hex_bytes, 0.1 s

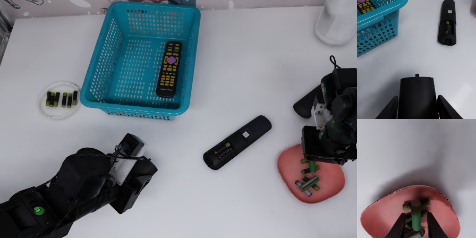R 291 683 263, 0 100 3, 99 0 -12, 27. L -111 641 217, 49 68 54, 74 -1 -67, 49. Camera 724, -3 88 47, 100 3 0

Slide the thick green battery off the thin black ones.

8008008007FF7F8800B1180080080080080080078F
